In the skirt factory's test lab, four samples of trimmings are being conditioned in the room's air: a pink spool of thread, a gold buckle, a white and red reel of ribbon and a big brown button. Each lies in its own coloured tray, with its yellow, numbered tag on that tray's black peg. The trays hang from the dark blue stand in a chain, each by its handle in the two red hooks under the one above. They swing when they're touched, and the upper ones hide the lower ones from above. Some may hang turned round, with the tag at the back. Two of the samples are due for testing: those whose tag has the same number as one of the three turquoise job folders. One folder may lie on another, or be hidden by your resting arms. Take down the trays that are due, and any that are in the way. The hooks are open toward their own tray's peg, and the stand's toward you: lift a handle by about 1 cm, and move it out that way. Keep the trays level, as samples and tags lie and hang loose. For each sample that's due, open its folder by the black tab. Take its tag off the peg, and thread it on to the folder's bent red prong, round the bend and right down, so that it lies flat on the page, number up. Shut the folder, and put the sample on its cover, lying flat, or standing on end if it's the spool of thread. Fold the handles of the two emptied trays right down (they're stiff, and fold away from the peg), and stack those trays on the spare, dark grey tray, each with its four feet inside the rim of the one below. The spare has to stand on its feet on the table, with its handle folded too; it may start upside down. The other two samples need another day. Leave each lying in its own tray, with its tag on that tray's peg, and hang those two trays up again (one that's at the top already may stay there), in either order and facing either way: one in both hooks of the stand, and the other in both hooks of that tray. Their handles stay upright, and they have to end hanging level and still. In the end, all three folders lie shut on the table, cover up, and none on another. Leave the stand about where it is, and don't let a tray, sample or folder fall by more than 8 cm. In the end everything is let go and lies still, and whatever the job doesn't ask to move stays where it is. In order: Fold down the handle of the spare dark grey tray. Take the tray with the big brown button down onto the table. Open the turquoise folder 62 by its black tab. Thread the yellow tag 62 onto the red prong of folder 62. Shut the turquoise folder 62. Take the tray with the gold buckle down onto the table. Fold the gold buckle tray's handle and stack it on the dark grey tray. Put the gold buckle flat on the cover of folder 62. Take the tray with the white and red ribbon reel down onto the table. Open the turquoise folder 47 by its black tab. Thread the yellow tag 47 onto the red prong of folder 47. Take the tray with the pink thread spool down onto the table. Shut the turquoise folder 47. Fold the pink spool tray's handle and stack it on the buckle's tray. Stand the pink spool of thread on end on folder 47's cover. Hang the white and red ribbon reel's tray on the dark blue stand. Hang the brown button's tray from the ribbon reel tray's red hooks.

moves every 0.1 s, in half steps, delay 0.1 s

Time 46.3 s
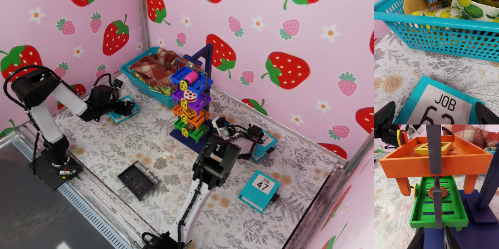C549 R515727439423520560563507578025 L425740496541547578587503452096

R491468516507502493500
R492462518509500492500
R492460518510500491500
R496460514510502491500
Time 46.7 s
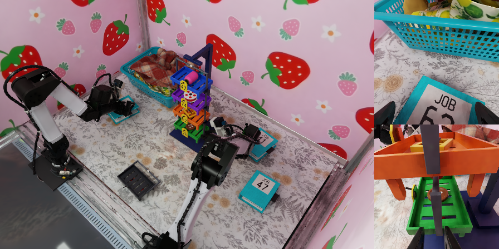C549 R512729441422520560562509578025 L425740496541547578587503452096

R501460510510502491500
R504460507510502491500
R505460509509502489500
R504460507509502489500
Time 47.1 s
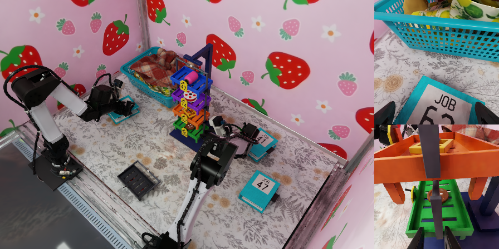C549 R512729441422519560562509578025 L425740496541547578587503452096

R504460507509502489500
R504466504509500489500
R503482503506500492500
R504500502
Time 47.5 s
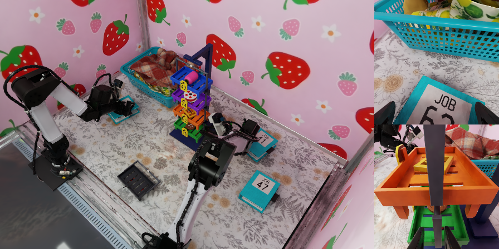C549 R511723442423519561562504578025 L425740496541547578587503452096

R504506502
R504506502
R504504502
R504502502
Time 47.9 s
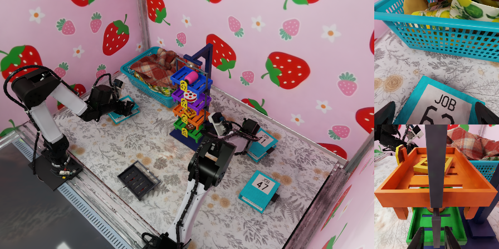C549 R512723442423520561563502578025 L425740496541547578587503452096

R504502502
R503504500
R501506499
R501506499
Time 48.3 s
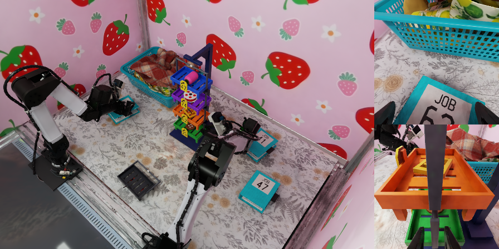C549 R512723442423520561562501578025 L425740496541547578587503452096

R501506499
R501506499
R500506500
R500506500
R500506500
R500506500
R500506500
R500506500
R500506500
hold
R500500500499500501474
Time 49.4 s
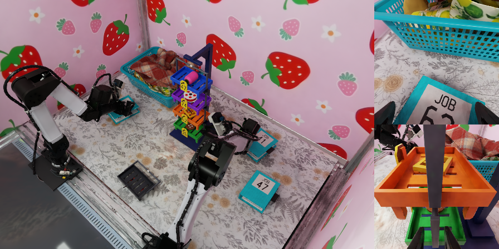C549 R512724442423520561562502578025 L425740496541547578587503452096

R500500500499500501474
R500498500500500500491
R500498500500500500493
R500498500500500500493
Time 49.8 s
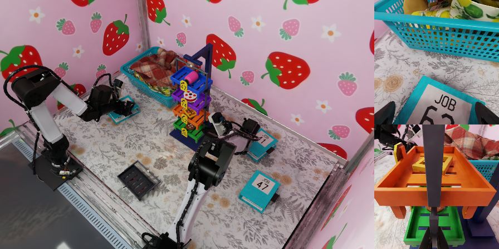C549 R512724442423520561562502578007 L425740496541547578587503452096

R500498500500500500493
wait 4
R497492497
R495484494
R492482491
R488480487
R488478484
R488480484
R491480490
R492480491
R493480493
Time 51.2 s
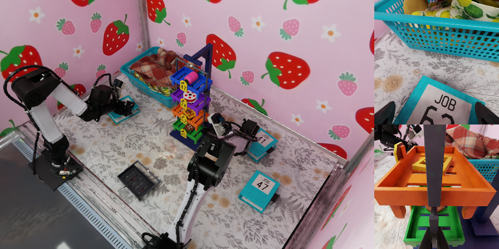C549 R511724441423520561562503578007 L425740496541547578587503452096

R492480491
R495480494
R497482497
R499484501
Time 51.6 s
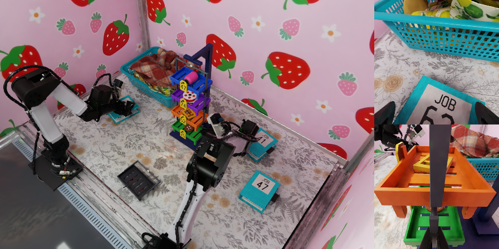C549 R510723440424521561563504578007 L425740496541547578587503452096

R499488501
R499492501
R499494501
R499496501
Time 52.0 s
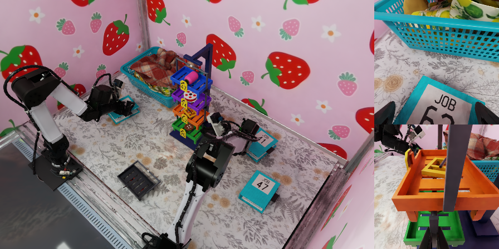C549 R510722440424521561563503578007 L425740496541547578587503451096

R499496501
R499496501
R499496501
R497496500
